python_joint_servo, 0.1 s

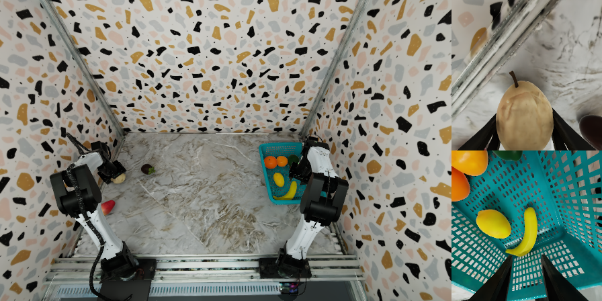R joints -18 109 89 -70 -2 10, 342 -408 105, 1 2 -100, -47 -88 -2, 44. L joints 23 120 87 -44 0 -22, 411 482 34, 21 9 -97, 70 -71 9, 61. Camera -118 -58 899, 63 -2 -78, -1 -100 1
right.servo_j([-0.312, 1.906, 1.554, -1.220, -0.027, 0.182])
right.gripper.move(0.044)
left.servo_j([0.404, 2.099, 1.524, -0.759, -0.001, -0.382])
left.gripper.move(0.061)

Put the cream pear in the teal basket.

right.servo_j([-0.218, 1.802, 1.577, -1.311, -0.196, 0.179])
right.gripper.move(0.045)
left.servo_j([0.321, 1.838, 1.389, -0.763, 0.066, -0.271])
left.gripper.move(0.021)
